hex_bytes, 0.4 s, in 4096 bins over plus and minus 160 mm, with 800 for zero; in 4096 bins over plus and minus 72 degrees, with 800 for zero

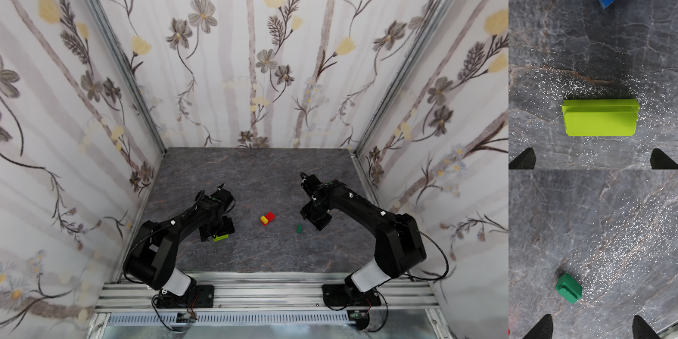R 251 810 379, -1 100 -1, 65 0 -76, 59. L -140 852 341, 0 100 -2, 95 1 30, 88. Camera 899, 1 77 64, 100 -1 0

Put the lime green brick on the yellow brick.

8008008008008008005EA85A82A8C47F88037E314D
